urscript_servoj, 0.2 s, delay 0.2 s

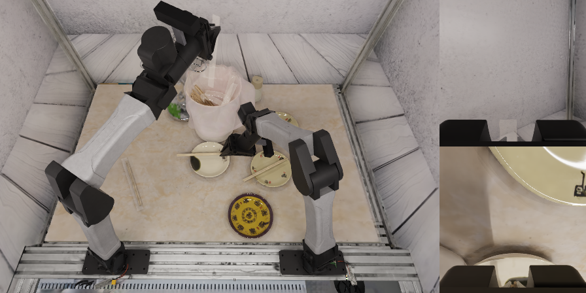R joints 24 122 89 -48 -23 112, 366 -25 50, -3 41 -91, -100 -7 1, 6. L joints -32 107 113 6 2 2, 490 -4 472, 81 -54 22, -54 -84 -3, 12. Camera -82 -18 866, 51 0 -86, 0 -100 0
servoj([0.4234, 2.1372, 1.5539, -0.8347, -0.3984, 1.9561]) # right
rq_move(235) # right
servoj([-0.5533, 1.8601, 1.9686, 0.1070, 0.0283, 0.0302]) # left
rq_move(213) # left

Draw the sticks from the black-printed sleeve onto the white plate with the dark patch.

rq_move(244) # right
servoj([-0.5534, 1.9254, 1.7060, 0.2749, 0.0056, 0.0009]) # left
rq_move(227) # left
